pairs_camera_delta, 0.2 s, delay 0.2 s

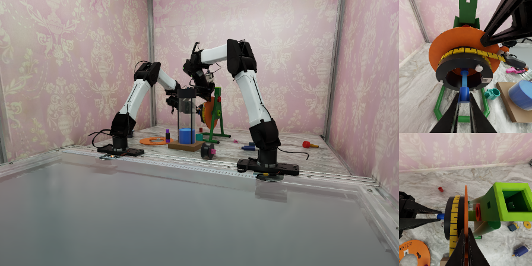R 48 -172 1197, 34 57 75, 89 6 -45, 5. L -8 -119 1278, 85 37 -37, -44 11 -89, 16. Camera 273, 0 -98 -19

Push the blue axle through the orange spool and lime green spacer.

R: position x=-1 y=+0 z=+1 rotation rx=+0.7 ry=-0.4 rz=+0.7 grip=-5 | L: position x=+14 y=-2 z=-5 rotation rx=+5.0 ry=+1.0 rz=+1.7 grip=-16
